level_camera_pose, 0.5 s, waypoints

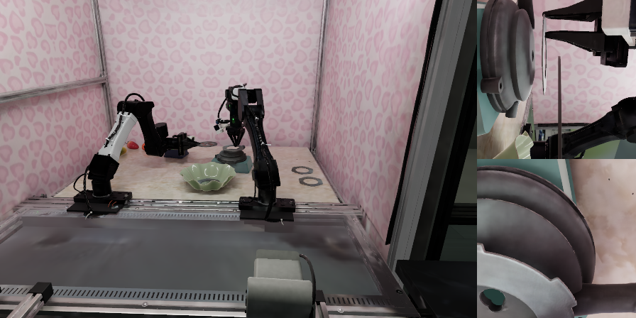R -9 424 1445, 2 100 1, 41 -2 91, 19. L -194 421 1417, 99 -2 -15, -2 -100 2, 2. Camera 536, 0 33 94, 100 0 0
R498606611502600501541498591019 L451605604599498485498400502002

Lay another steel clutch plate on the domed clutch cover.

R494609612501600501507499600042 L451606604599498485498400502000
